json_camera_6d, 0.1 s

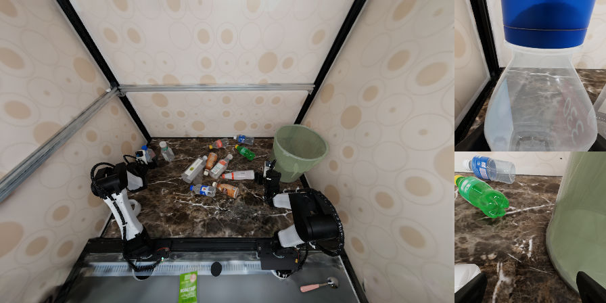R 236 130 843, 11 -37 92, 99 1 -11, 95. L -529 35 936, -1 -68 73, 100 -1 1, 79. Camera 799, 1 -64 -77
{"right": {"position": [0.236, 0.130, 0.843], "rotation": [-0.035, -0.928, -0.371, 0.994, 0.008, -0.112], "gripper": 0.095}, "left": {"position": [-0.529, 0.035, 0.936], "rotation": [0.005, -0.731, -0.682, 1.000, -0.006, 0.014], "gripper": 0.079}}

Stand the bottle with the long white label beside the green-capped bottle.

{"right": {"position": [0.237, 0.130, 0.843], "rotation": [-0.034, -0.928, -0.371, 0.994, 0.008, -0.112], "gripper": 0.095}, "left": {"position": [-0.524, 0.051, 0.913], "rotation": [-0.009, -0.757, -0.653, 1.000, -0.004, -0.010], "gripper": 0.080}}
